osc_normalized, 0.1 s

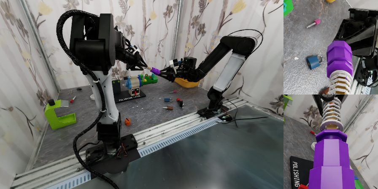R 266 -78 196, 38 93 1, 76 -32 56, 16. L 269 36 248, 1 -85 -53, -65 -41 64, 34. Camera -328 326 430, 80 -37 -48, -42 -91 0

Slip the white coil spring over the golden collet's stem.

[0.003, 0.001, 0.000, 0.000, 0.000, 0.000, 1.00, -0.042, 0.052, -0.042, 0.068, -0.022, -0.044, 0.30]
